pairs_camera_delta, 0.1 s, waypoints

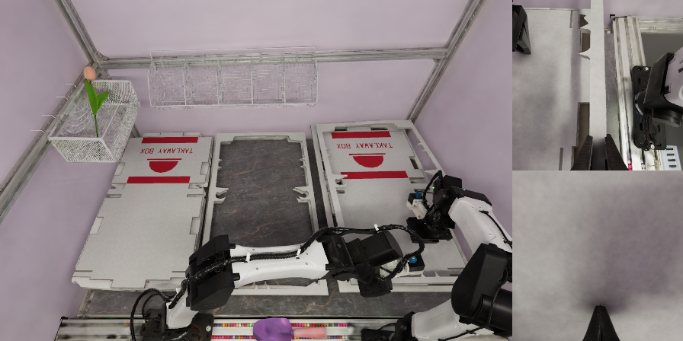R 484 209 819, 3 57 82, 100 -1 -3, 0. L 323 276 676, 69 47 55, -1 77 -64, 13. Camera 876, -3 -61 -79

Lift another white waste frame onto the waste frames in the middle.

R: position x=-4 y=+25 z=+10 rotation rx=-4.9 ry=-1.8 rz=+0.9 | L: position x=-5 y=+20 z=+27 rotation rx=-0.9 ry=-3.9 rz=+2.5 grip=-13
